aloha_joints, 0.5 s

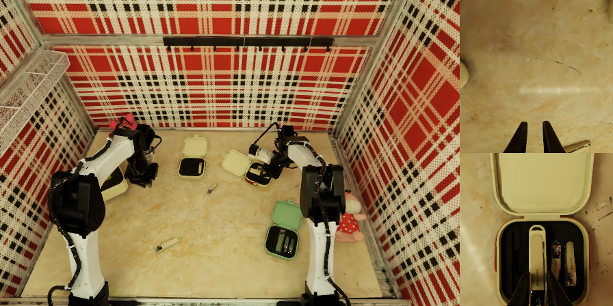R joints 4 130 104 -50 -23 -58, 488 -202 41, 19 41 -89, 90 -44 -1, 17. L joints -11 119 102 -73 0 -9, 394 236 90, -1 1 -100, -3 -100 -1, 15. Camera -121 -60 883, 64 0 -76, 0 -100 1
[-0.198, 2.084, 1.783, -1.266, -0.004, -0.158, 0.17, 0.071, 2.277, 1.812, -0.870, -0.404, -1.005, 0.19]

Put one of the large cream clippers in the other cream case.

[-0.198, 2.084, 1.783, -1.266, -0.004, -0.158, 0.16, 0.070, 2.290, 1.781, -0.824, -0.403, -1.000, 0.00]
